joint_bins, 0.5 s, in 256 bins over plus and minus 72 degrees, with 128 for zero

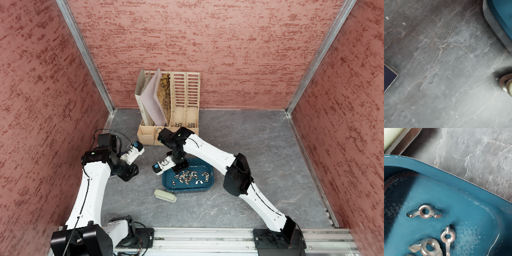R joints 55 146 144 -82 -11 -65, 270 128 82, -10 18 -98, 86 50 0, 25. L joints 11 64 55 -65 16 42, 226 298 160, 31 -22 -92, -56 -83 1, 31. Camera -135 51 896, 63 0 -78, 1 -100 0

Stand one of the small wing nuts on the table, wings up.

128 128 129 128 128 128 72 128 128 128 128 127 128 87
